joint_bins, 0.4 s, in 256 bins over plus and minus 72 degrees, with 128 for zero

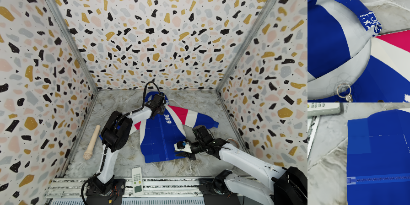R joints 28 67 29 -24 -46 -52, 148 -87 92, -5 78 -62, 100 6 0, 19. L joints -36 125 91 -14 -8 -8, 483 -1 85, 64 -28 -72, -40 -92 0, 32. Camera -62 59 790, 65 -1 -76, -1 -100 1

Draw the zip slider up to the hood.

128 128 128 128 128 128 51 128 128 128 128 128 128 90
